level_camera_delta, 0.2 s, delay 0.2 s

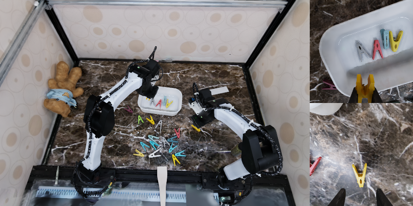R 232 888 400, -7 98 16, 88 -1 48, 46. L -24 833 529, 13 97 19, 89 -3 -45, 16. Camera 961, 0 87 50, 100 0 0

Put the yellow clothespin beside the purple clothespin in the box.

R504518489498488501501 L510580512497483499484
